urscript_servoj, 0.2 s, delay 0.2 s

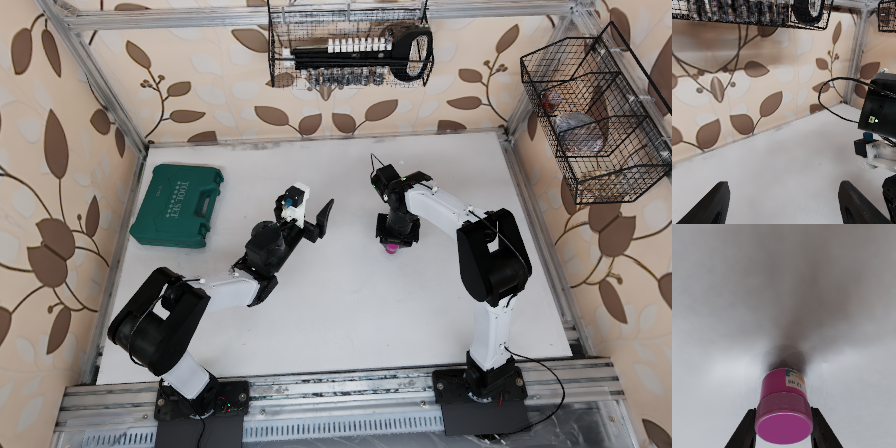R joints 23 115 84 -59 0 35, 343 -151 44, 0 2 -100, -19 -98 -2, 34. L joints -36 96 38 56 -3 2, 385 37 210, 84 -55 -1, -55 -84 -2, 71. Camera -126 13 964, 50 -2 -86, -5 -100 -1
servoj([0.4095, 2.0013, 1.4742, -1.0303, -0.0032, 0.6116]) # right
rq_move(162) # right
servoj([-0.6329, 1.6700, 0.6654, 0.9778, -0.0541, 0.0289]) # left
rq_move(61) # left

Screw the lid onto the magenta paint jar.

servoj([0.4147, 2.0230, 1.4665, -1.0317, 0.0030, 0.6175]) # right
rq_move(181) # right
servoj([-0.6217, 1.6697, 0.6226, 0.9198, -0.0154, 0.0158]) # left
rq_move(60) # left
